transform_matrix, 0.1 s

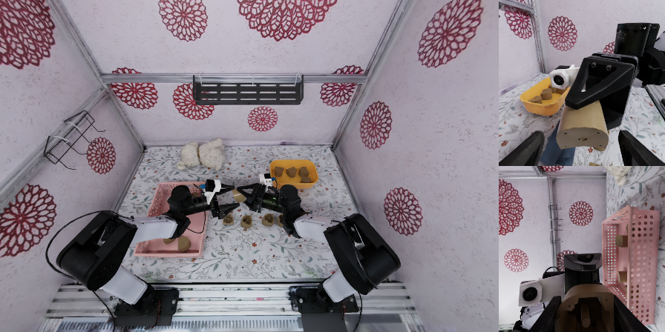R 317 -14 197, 34 94 -3, -3 -3 -100, 44. L 308 15 190, 26 -96 -2, -96 -26 2, 71. Camera -52 -41 799, 64 -1 -77, -1 -100 0
right matrix: 0.939 -0.025 0.343 0.317 -0.343 -0.026 0.939 -0.014 -0.015 -0.999 -0.033 0.197; gripper: 0.044
left matrix: 0.025 -0.964 0.263 0.308 -0.017 -0.264 -0.964 0.015 1.000 0.020 -0.023 0.190; gripper: 0.071

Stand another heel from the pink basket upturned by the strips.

right matrix: 0.963 0.033 0.268 0.316 -0.262 -0.123 0.957 -0.045 0.065 -0.992 -0.110 0.200; gripper: 0.030
left matrix: 0.016 -0.971 0.238 0.304 -0.010 -0.238 -0.971 0.041 1.000 0.013 -0.013 0.192; gripper: 0.072
